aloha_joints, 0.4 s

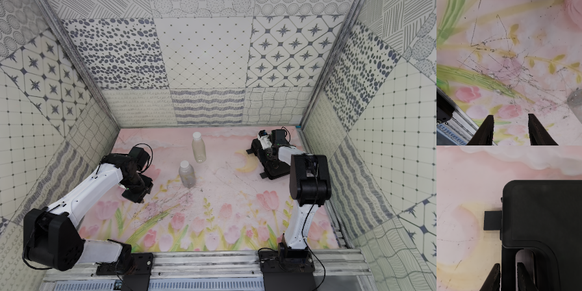R joints -3 112 71 -14 -15 -15, 478 -276 60, 55 25 -80, 33 -94 -7, 16. L joints -16 78 61 -71 -1 -79, 220 249 132, 1 -1 -100, 90 -43 1, 36. Camera -129 -58 879, 63 0 -77, -1 -100 -1
[-0.273, 1.370, 1.068, -1.236, -0.013, -1.387, 0.42, -0.044, 1.949, 1.232, -0.248, -0.270, -0.265, 0.19]

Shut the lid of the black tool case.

[-0.273, 1.370, 1.068, -1.236, -0.013, -1.387, 0.43, -0.045, 1.967, 1.216, -0.203, -0.196, -0.291, 0.01]
